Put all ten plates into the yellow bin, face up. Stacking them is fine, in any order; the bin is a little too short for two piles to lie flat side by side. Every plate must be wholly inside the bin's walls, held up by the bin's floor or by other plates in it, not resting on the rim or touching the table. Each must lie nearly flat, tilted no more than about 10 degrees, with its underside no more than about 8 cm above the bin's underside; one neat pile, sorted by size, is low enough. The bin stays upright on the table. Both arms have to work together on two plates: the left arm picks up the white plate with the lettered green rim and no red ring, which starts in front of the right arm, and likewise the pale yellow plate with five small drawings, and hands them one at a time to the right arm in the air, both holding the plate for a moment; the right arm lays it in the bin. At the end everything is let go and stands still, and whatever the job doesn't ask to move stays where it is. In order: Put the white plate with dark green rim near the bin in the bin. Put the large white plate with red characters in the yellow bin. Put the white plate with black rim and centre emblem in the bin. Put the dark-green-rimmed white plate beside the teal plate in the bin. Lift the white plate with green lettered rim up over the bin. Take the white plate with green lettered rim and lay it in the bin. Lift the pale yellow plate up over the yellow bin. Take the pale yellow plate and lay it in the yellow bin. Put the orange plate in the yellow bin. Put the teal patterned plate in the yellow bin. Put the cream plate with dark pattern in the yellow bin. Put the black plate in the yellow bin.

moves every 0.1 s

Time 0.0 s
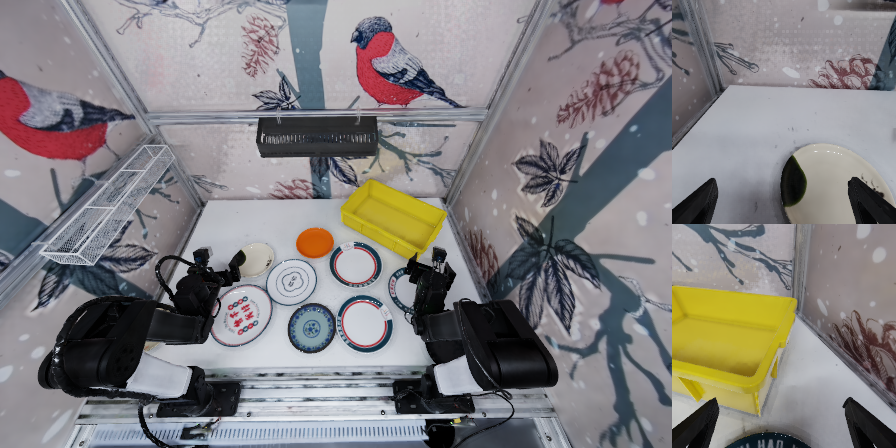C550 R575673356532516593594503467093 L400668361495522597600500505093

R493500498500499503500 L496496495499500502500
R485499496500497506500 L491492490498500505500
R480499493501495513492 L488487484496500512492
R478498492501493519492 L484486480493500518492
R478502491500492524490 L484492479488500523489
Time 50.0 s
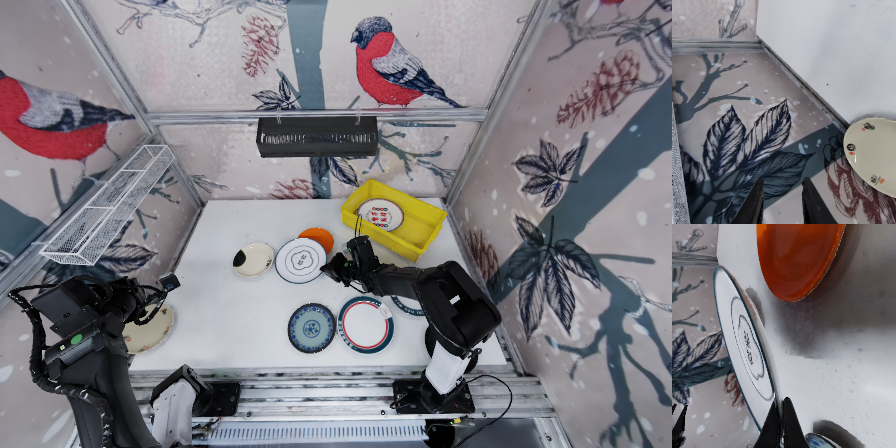C550 R483679350422549539543587477004 L370640323463560571524580445028

R530478519500504499497
R532480521500505499497
R532481519500505499497
R531482518499504499497
R531481519499504500497
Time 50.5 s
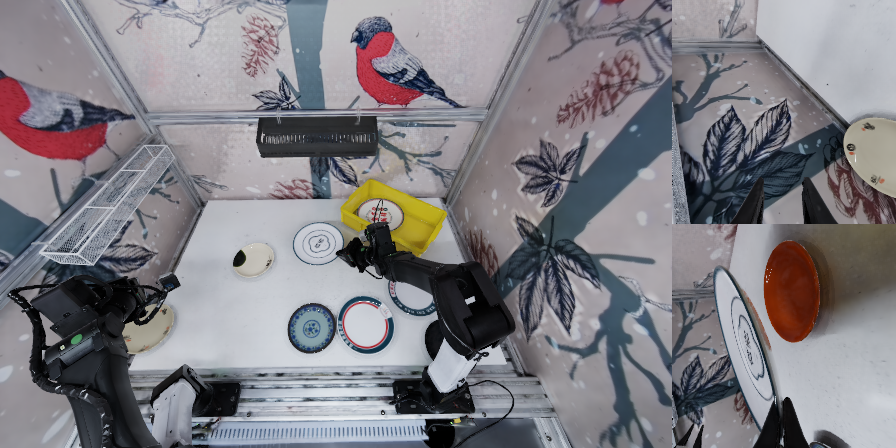C550 R497673362428550548541587472004 L370640323463560571524580445028

R530481519500504500497
R531483519500504500497
R531485519499504500497
R530487519499504500497
R530491520499505500497
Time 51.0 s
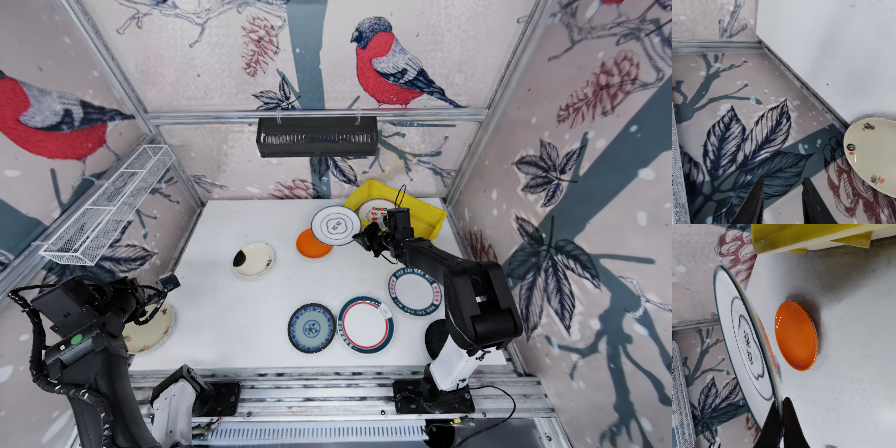C550 R509666372432548556537588470004 L370640323463560571524580445028

R530497520497505499497
R530502521496505499497
R531505522495505499497
R531506521496505500497
R530506521496504500497
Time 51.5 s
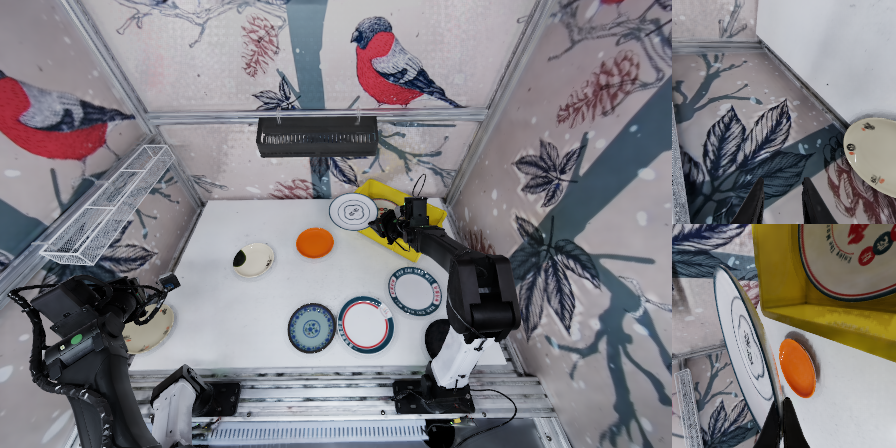C550 R524662385440548565533588466004 L370640323463560571524580445028

R530506521496504500497
R530506523496505500497
R530507522497505500497
R530509522497505501497
R531511522496505501497
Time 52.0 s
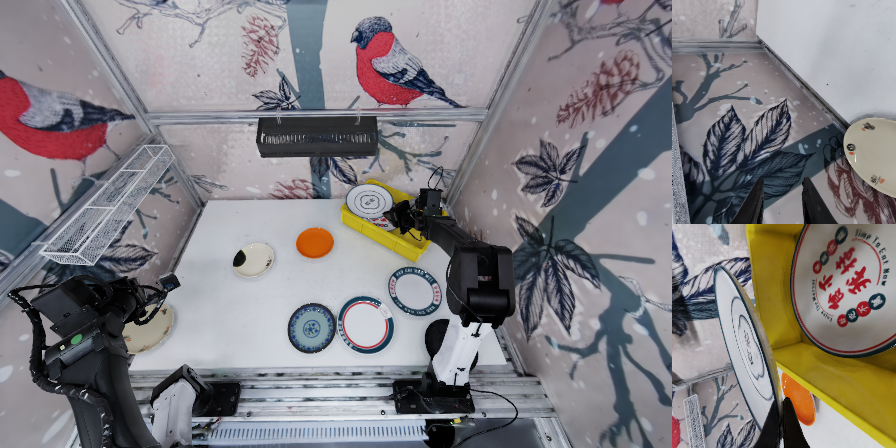C550 R538662397447547570529588463004 L370640323463560571524580445028

R530511523496505501497
R528518522496504501497
R525524520496503501497
R518537514494501500497
R513545509493500499497
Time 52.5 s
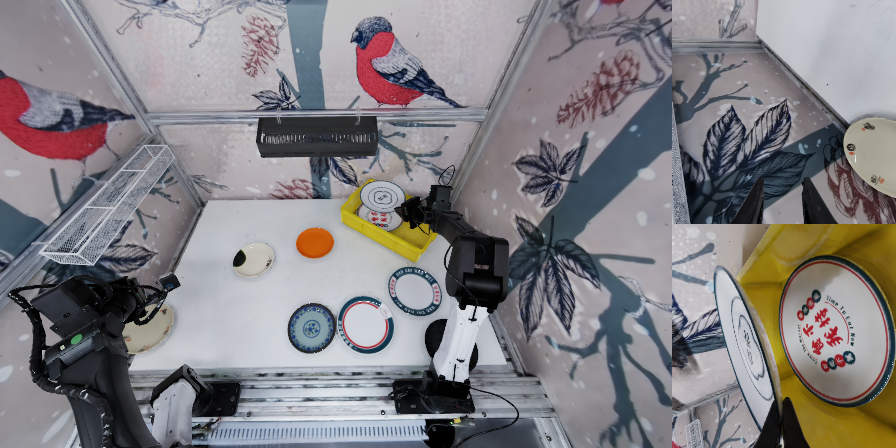C550 R550669407453549573526587458004 L370640323463560571524580445028

R505535503495498499497
R500531500496498498497
R499526500498498498497
R499525500499498497497
R499528500498498497497
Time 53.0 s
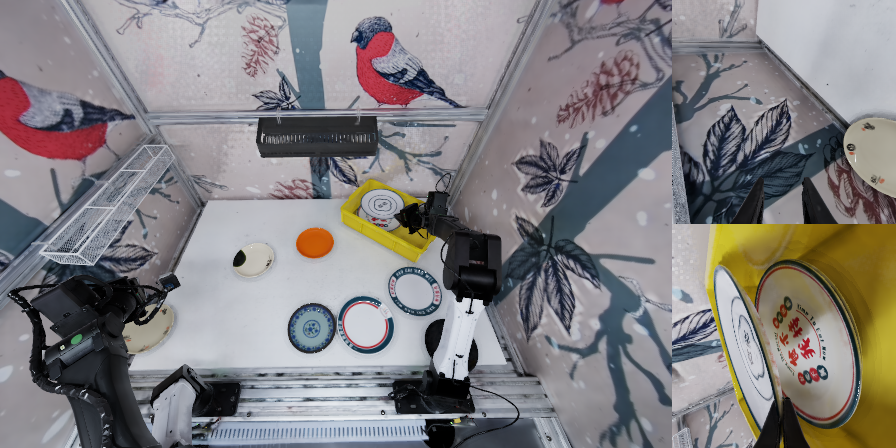C550 R551678408453552571527585455004 L370640323463560571524580445028

R499528498497498498497
R499526498497499498497
R499523498498499498497
R499520498
R498521497498499498497
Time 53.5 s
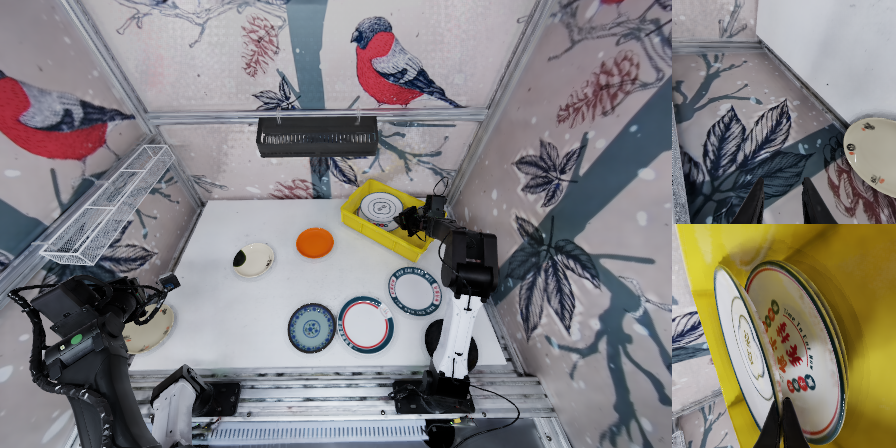C550 R551683409453553571528585455004 L370640323463560571524580445028

R498523496497499498497
R498525495497499498497
R499523494497499498497
R499520494497500498497
R499518493497500498497
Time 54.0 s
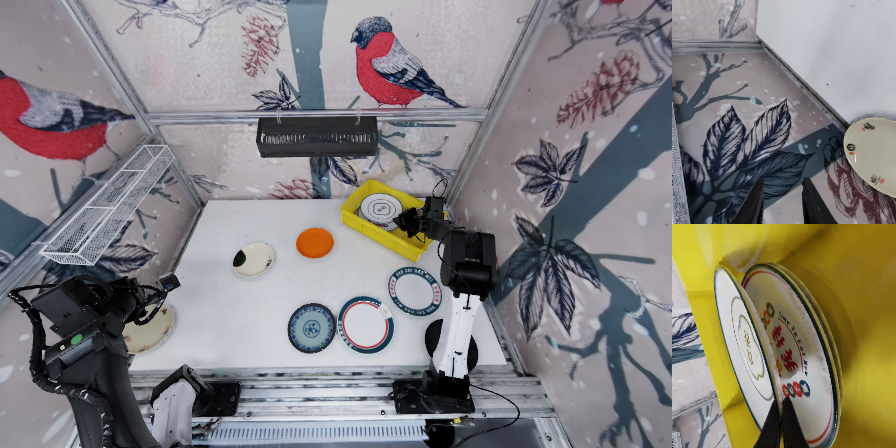C550 R551685409453553571529585456004 L370640323463560571524580445028

R498517493496499499497
R498517493496499499497
R498516493496499499497
R498516493496499499497
R499513495497500499497
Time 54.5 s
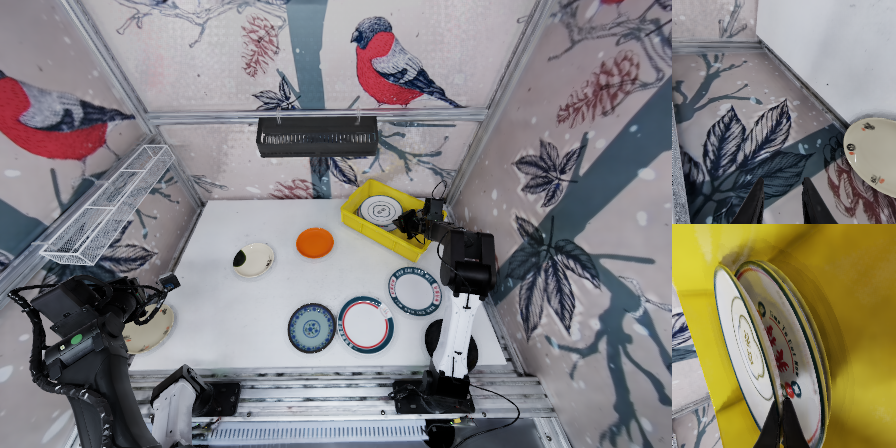C550 R552688408453554570529584454004 L370640323463560571524580445028

R500508496
R500503498
hold
hold
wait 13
R500498500500500500514
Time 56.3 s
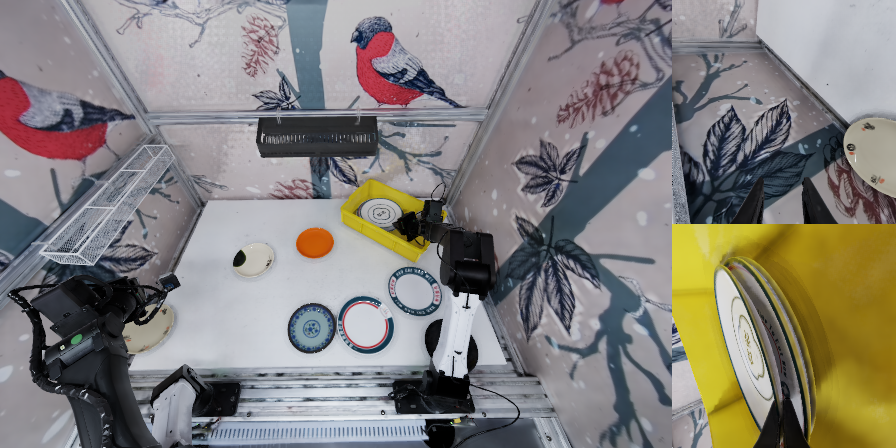C550 R552690407454556569530583453005 L370640323463560571524580445028

R500498500500500500513
R500499500500500500510
hold
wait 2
R500501499494500497500
R500501500489501493500
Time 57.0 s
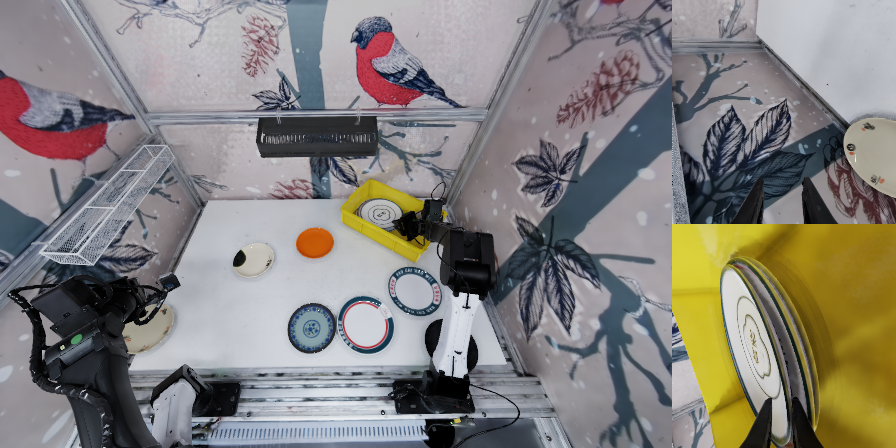C550 R552689408454557568530582452016 L370640323463560571524580445028

R500501500486501489500
R498504499484500487500
R499511495487499491500
R500518490489499494500
R503519486491499497500
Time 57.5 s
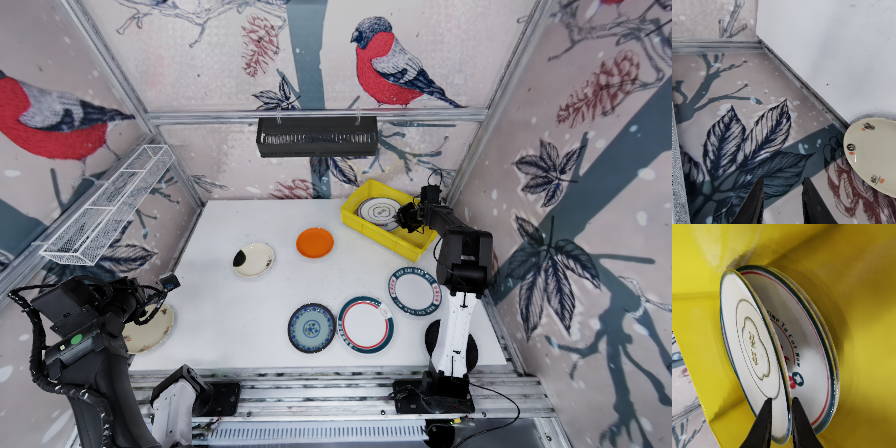C550 R552683409461567563538574444016 L370640323463560571524580445028

R505514487493500498500
R507507488496500499500
R508501488
R507491486
R508480485
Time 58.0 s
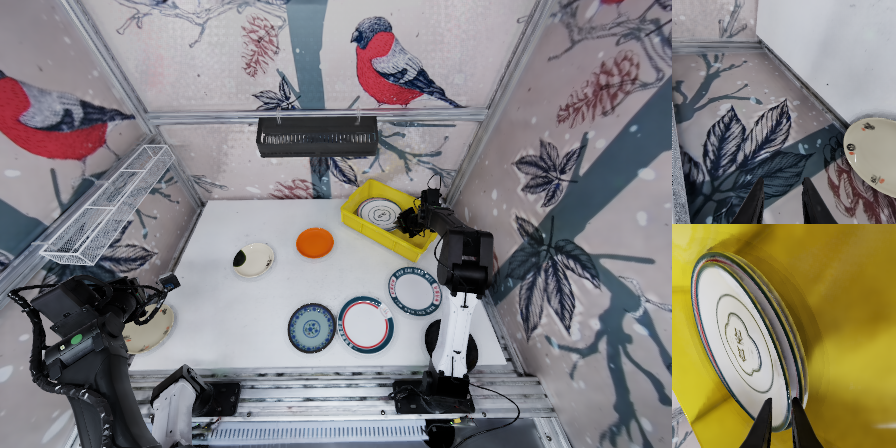C550 R553687404462573557539569439016 L370640323463560571524580445028

R504457478
R500442471
R497443457501495500500
R495451448500492501500
R495474443499488502500
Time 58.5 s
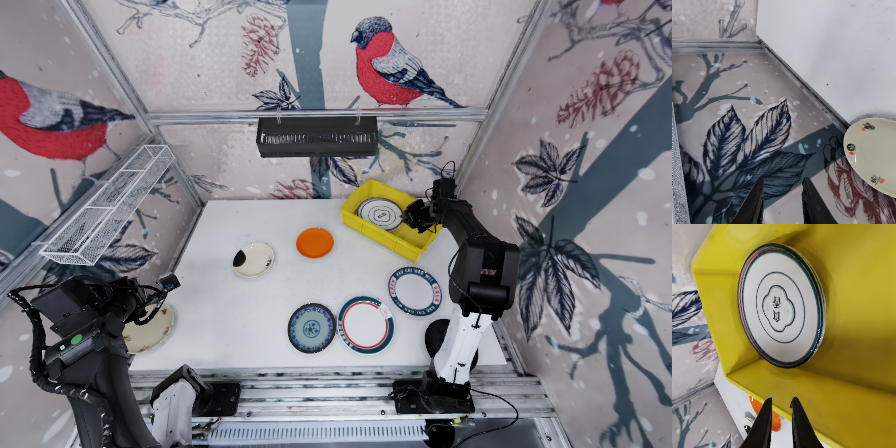C550 R554665393461570560542572445016 L370640323463560571524580445028

R494491443497485502500
R492501446498484503500
R491503448499483503506
R489501447500482503506
R490498449502482503500
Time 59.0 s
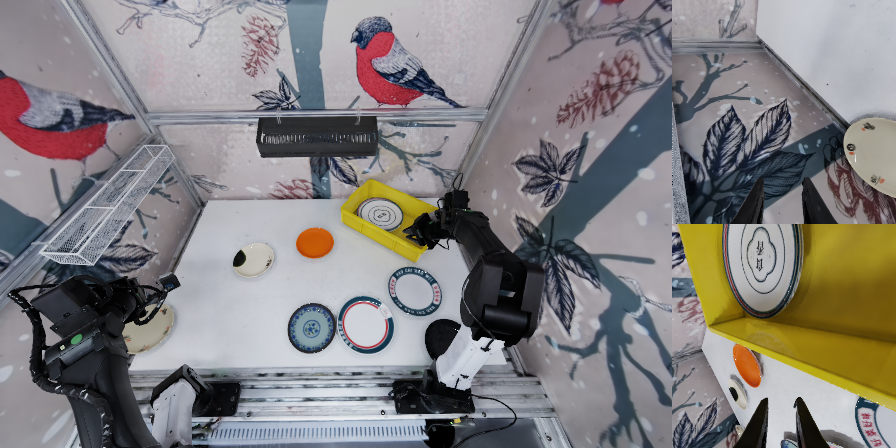C550 R553664373451570551550571451021 L370640323463560571524580445028

R489499449502482504500
R489501448501482504500
R489502447501482504500
R489505447501482505505
R489507446501482505505
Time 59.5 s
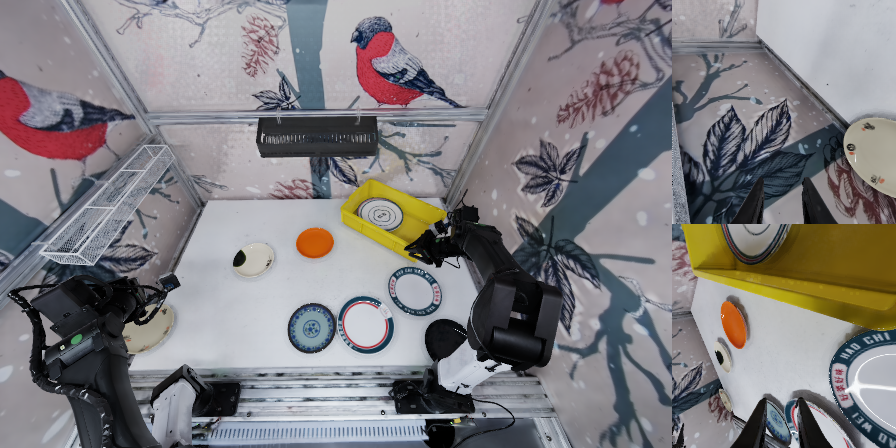C550 R552664355441568542558573463025 L370640323463560571524580445028

R488508447501482505500
R488510447501482505500
R488511448501482506500
R488513448500482506500
R488516449500482507500
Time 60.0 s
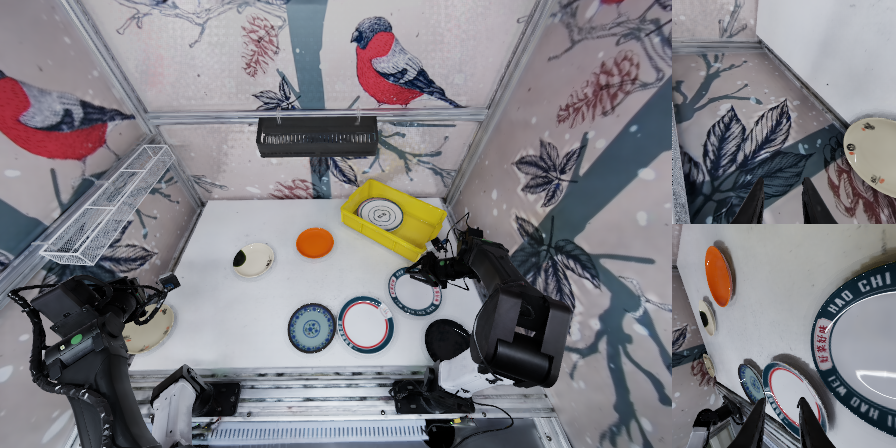C550 R552670337432567531563574476026 L370640323463560571524580445028

R487517449500482507500
R487518449500483507500
R487519451501484507505
R488519455501485507505
R490517461500487506500
